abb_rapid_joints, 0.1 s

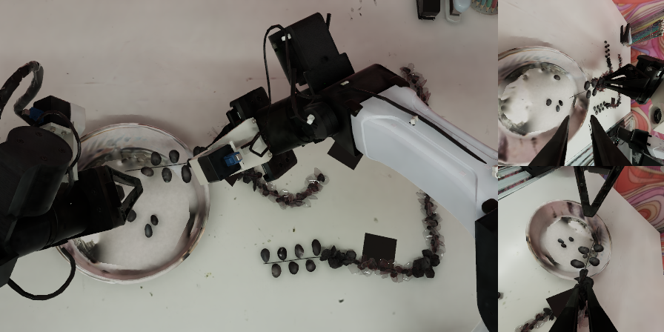R joints 29 103 68 -31 -43 -90, 295 -19 99, -6 73 -68, 82 42 39, 10. L joints -38 65 39 -19 9 -50, 242 84 129, 45 -55 -70, 0 -79 62, 27. Camera 1 2 853, 34 -8 -94, -4 -100 7
T_ROB_R: MoveAbsJ [28.5,103.3,67.8,-31.0,-43.0,-89.6], vmax, fine, tool0;
T_ROB_R: g_MoveTo 9.6;
T_ROB_L: MoveAbsJ [-38.4,65.3,39.0,-18.9,9.3,-50.5], vmax, fine, tool0;
T_ROB_L: g_MoveTo 26.6;

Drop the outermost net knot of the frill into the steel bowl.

T_ROB_R: g_MoveTo 0.0;
T_ROB_L: MoveAbsJ [-30.9,74.3,52.4,-31.2,20.4,-32.3], vmax, fine, tool0;
T_ROB_L: g_MoveTo 27.5;
